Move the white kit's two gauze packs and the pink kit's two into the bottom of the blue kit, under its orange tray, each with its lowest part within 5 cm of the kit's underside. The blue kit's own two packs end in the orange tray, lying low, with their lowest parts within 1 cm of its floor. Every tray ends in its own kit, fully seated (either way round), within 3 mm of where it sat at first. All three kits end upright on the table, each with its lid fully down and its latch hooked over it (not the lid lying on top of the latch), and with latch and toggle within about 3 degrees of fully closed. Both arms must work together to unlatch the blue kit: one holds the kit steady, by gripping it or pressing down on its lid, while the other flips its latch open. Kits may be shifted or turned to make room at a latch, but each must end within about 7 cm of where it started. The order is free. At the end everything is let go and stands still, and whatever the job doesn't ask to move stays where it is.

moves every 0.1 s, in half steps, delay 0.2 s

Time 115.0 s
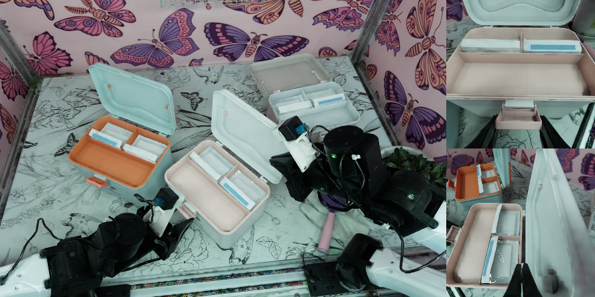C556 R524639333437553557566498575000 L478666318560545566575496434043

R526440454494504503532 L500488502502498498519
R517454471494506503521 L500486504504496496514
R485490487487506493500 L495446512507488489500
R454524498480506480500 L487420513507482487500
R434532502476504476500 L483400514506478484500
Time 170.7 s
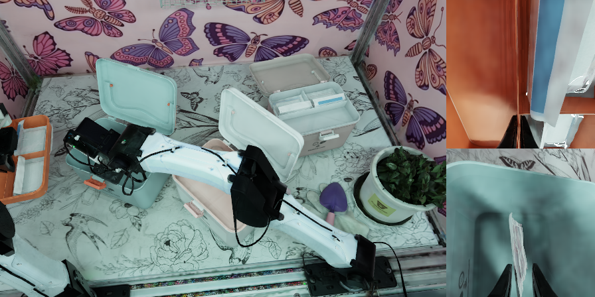C556 R428673355459579546540470587023 L383650338498600500595502530002

R573360475491508507500
R556368481495506514500
R552382483495506514500
R560408482491508511500
R579424477485510507500
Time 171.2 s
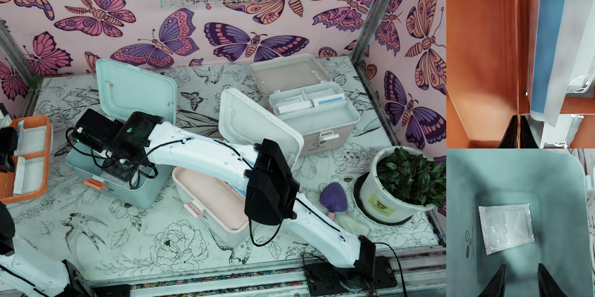C556 R438663352466584543542472587032 L383650338498600500595502530002

R585422476485510507500
R584408478487510513500
R586406480489512515500
R586414482489514515500
R588420484489514515500
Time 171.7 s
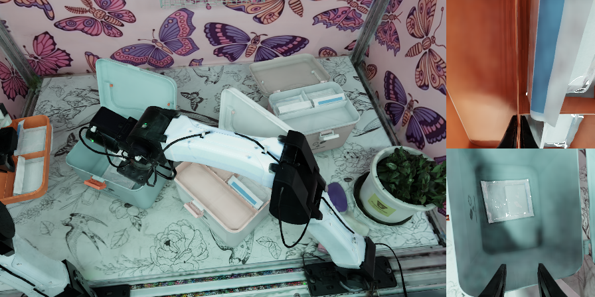C556 R452660345473589538545477586032 L383650338498600500595502530002

R588428480489514515500
R588434478489512513500
R588434478491514515500
R588436478490514517500
R591442477490514517500
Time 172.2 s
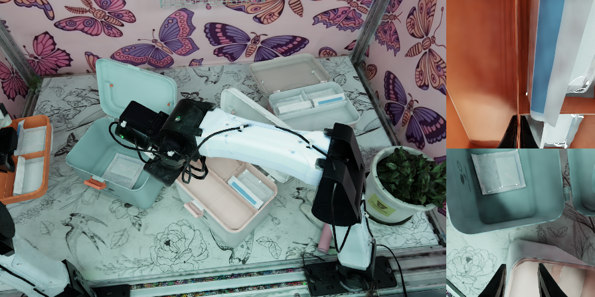C556 R468654341477591534552482584032 L383650338498600500595502530002

R591444477490514517500
R589448476492514517500
R587454474492512517500
R589458474494512518500
R583462476494512518500
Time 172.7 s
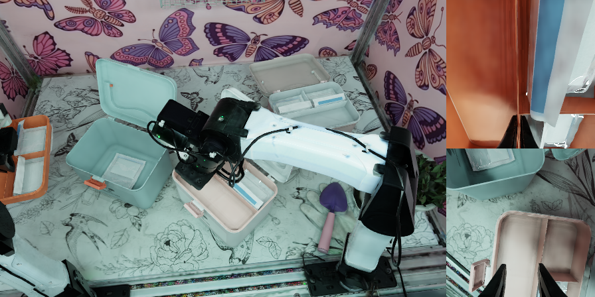C556 R485651336478593530559488580032 L383650338498600500595502530002

R574464479496512518500
R560466482496510518500
R550470485496508516500
R541472488499506514500
R535474489499504514500
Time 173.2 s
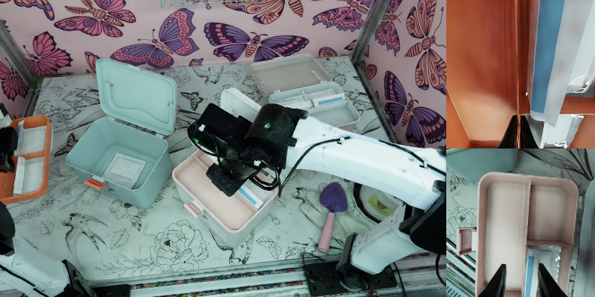C556 R500650332477593529565492576032 L383650338498600500595502530002

R531474491499504514500
R529474493501504514500
R527474493501502514500
R525474492501502512500
R523472494501502514500
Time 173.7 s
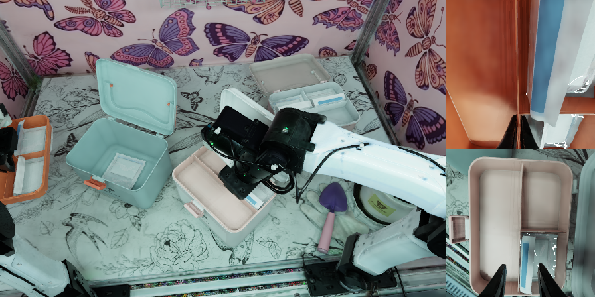C556 R505650330477593528567494574032 L383650338498600500595502530002

R519472494501502514500
R516474496501502512500
R510472497501502512500
R508472497501500512500
R508472497501500512500
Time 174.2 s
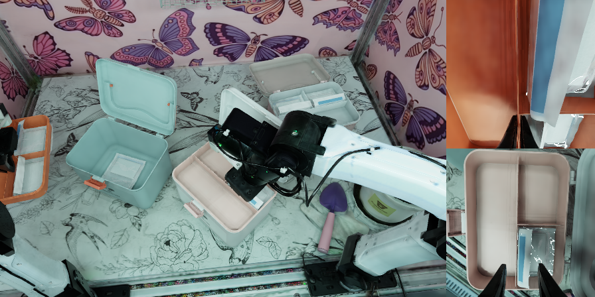C556 R508650329477593528568495573032 L383650338498600500595502530002

R508472499501500512500
R508476499503500510500
R504486498501500506500
R500496498
hold
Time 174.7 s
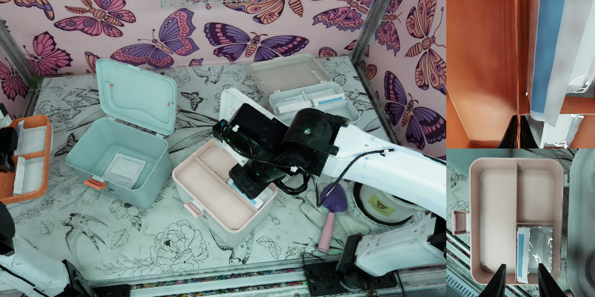C556 R509647329472591529569498573032 L383650338498600500595502530002

hold
hold
R497524508502500500500
R495546514504500504500
R494554516
R491542515505498509500
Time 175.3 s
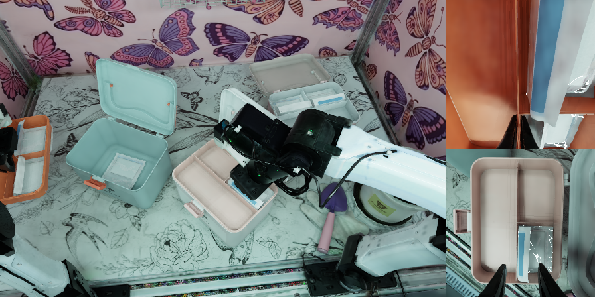C556 R509649329473592529569498573032 L383650338498600500595502530002

R487524513507496511500
R489518509505494509500
R489510507505494507500
R495502512505498507500
R500500516505500507500
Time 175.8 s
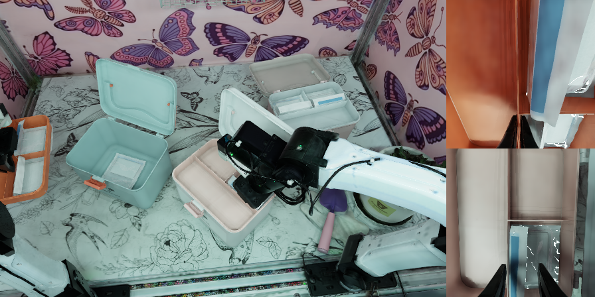C556 R511660330474593527569498573032 L383650338498600500595502530002

R504498516504502504500
R501496512504500504500
R495492508504498504500
R491498505505496507500
R489502507505498507500
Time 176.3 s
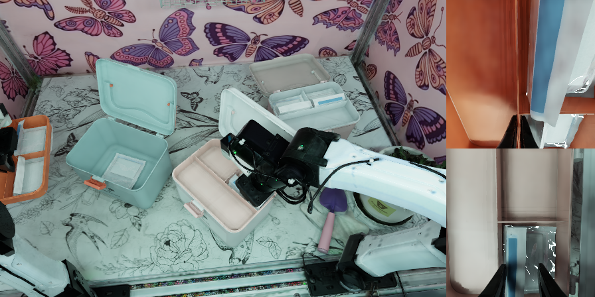C556 R512662332474592528570497572032 L383650338498600500595502530002

R491506505505498507500
R494508503504498504500
R494506503
R493500505
R491494505504498504500
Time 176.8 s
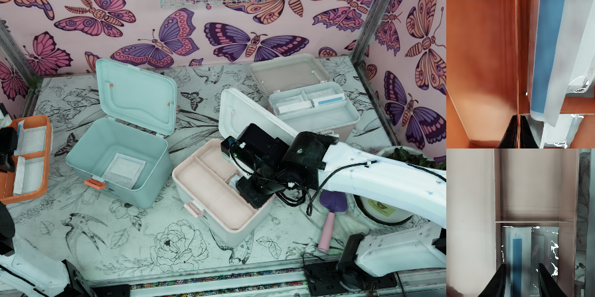C556 R512664331474592528569498572032 L383650338498600500595502530002

R493492505
R493492505
R493492505
R494492503
R496494504
R496494502
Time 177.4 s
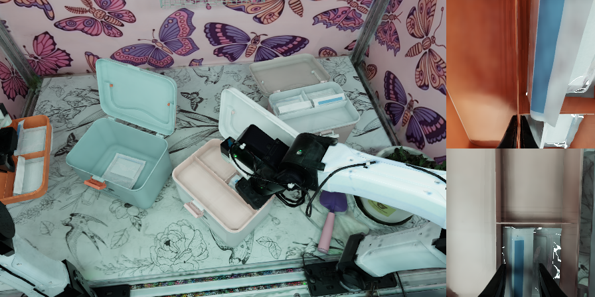C556 R512665332473592528569498572032 L383650338498600500595502530002

R498496502
hold
hold
R494498495500500500484
R489498489500500500484
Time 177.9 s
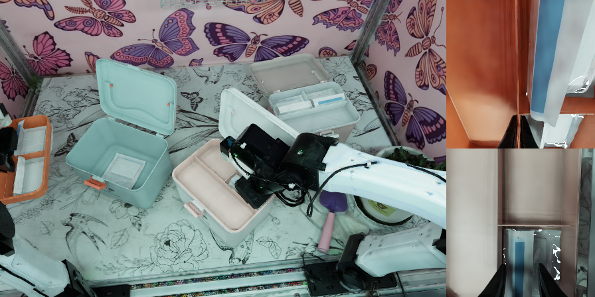C556 R512664332472592529569498573032 L383650338498600500595502530002

R489498489500500500476
R497502492500502498483
R500502496500504498485
R500502498500504498485
R500502498500504498485
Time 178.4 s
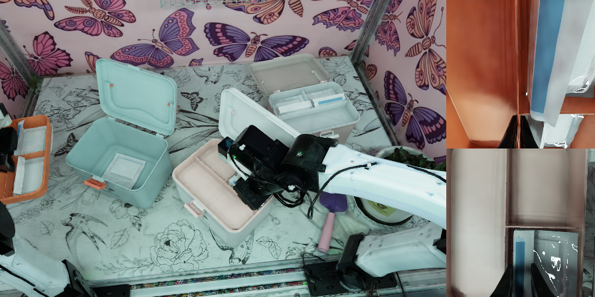C556 R510664331470591529568499574017 L383650338498600500595502530002

R507484493499504494490
R513468489497504490490
R503446494499502494490
R494438499500502500490
R498462500
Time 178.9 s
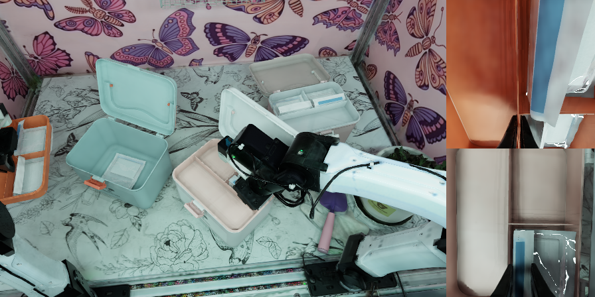C556 R510660330471591529568499573017 L383650338498600500595502530002

R504488496499502494490
R509508495497502492490
R506508497497502492490
R502506500
R502506500
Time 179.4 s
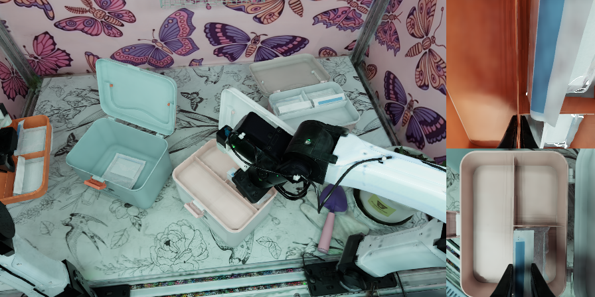C556 R509653330470591530569499573017 L383650338498600500595502530002

hold
hold
hold
hold
hold
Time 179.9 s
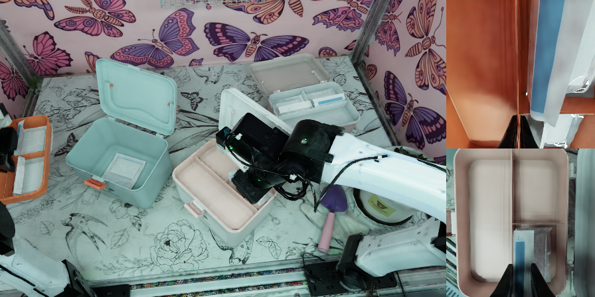C556 R510654330473592529569498572017 L383650338498600500595502530002

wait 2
R513478493497500494490
R528454485493500487490
R513416489497500492490
R501394492502498496490
R469402505508492499490
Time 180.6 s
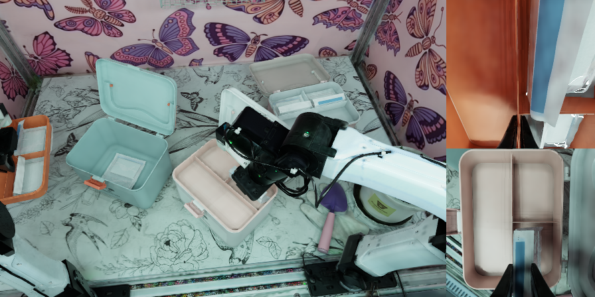C556 R510648330474592529569497572017 L383650338498600500595502530002

R446418517510488497490
R433458526511486493490
R429486531511484489490
R439502528511484489490
R435500530515482491490
